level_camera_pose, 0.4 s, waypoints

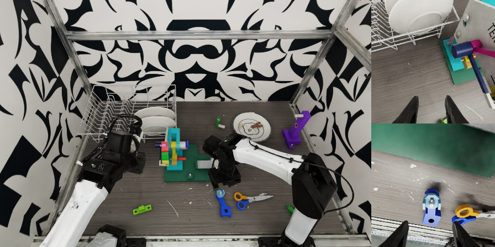R 152 800 330, 0 99 -15, 97 4 25, 57. L -163 676 386, 16 77 62, 97 0 -25, 33. Camera 887, 1 78 63, 100 -1 0
R538700332500599485597504525057 L459669346516577562597500475033

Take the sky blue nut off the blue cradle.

R538709332499599485597505524058
